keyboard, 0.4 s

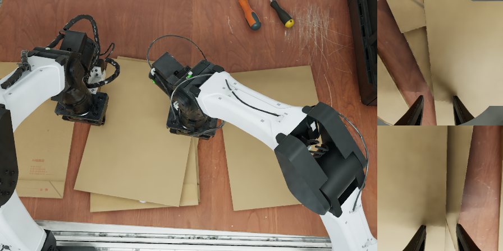R -11 843 290, -8 100 -1, 98 7 -18, 40. L -237 851 323, 4 100 -4, 98 -4 -20, 41. Camera 878, -2 94 34, 100 2 0

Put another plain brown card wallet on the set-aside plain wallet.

R> d1 L> w1 x1
